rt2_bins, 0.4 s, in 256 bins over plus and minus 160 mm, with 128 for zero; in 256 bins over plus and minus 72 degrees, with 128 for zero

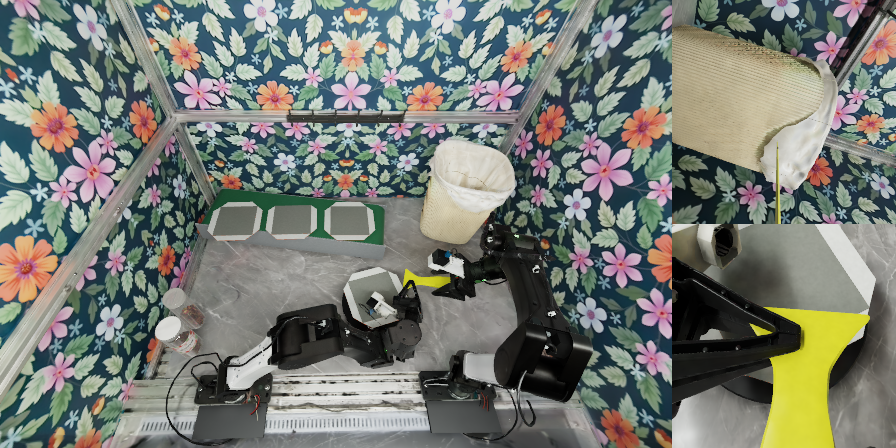R 216 -248 204, 14 65 -75, 98 -20 1, 61. L 225 -187 173, 96 -28 4, 6 34 94, 3. Camera -146 42 898, 64 -2 -77, -2 -100 1

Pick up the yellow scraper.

0 128 128 128 131 133 123 87 128 128 128 128 128 128 255
